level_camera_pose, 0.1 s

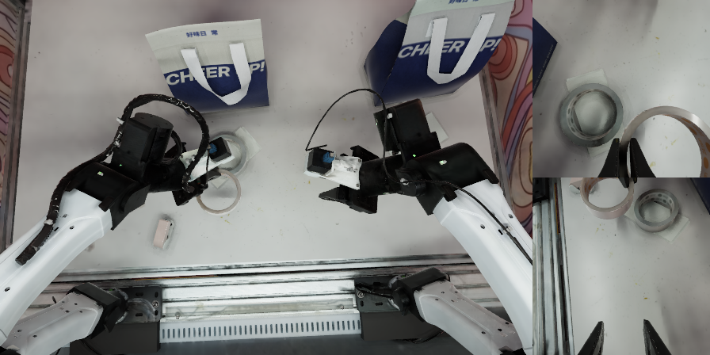R 108 623 91, -61 79 -2, 16 14 98, 36. L -111 672 127, 58 79 19, 36 -5 -93, 11. Camera 773, -1 99 17, 100 1 0
R527656273439579498516514598036 L472668282558579519536495407011

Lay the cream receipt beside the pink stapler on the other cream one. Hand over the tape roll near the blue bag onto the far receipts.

R520652270427569494493501600037 L486663288566574517526498404000
